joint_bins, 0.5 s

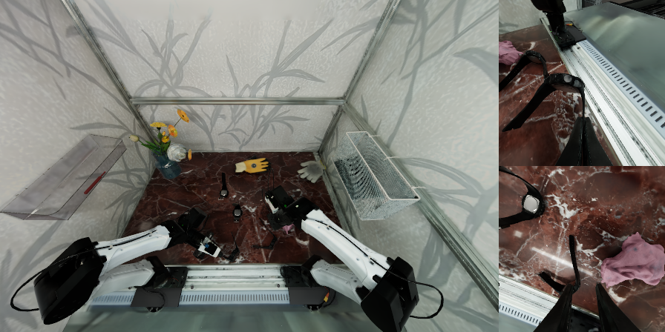R joints 35 67 50 -57 2 9, 198 -174 127, 25 14 -96, 43 -90 -2, 31. L joints -38 73 24 -20 54 69, 76 71 72, -36 -76 -55, -89 46 -6, 2. Camera -53 -58 800, 64 0 -77, 0 -100 0

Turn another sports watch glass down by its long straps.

128 128 128 128 128 128 87 130 123 132 118 130 102 0
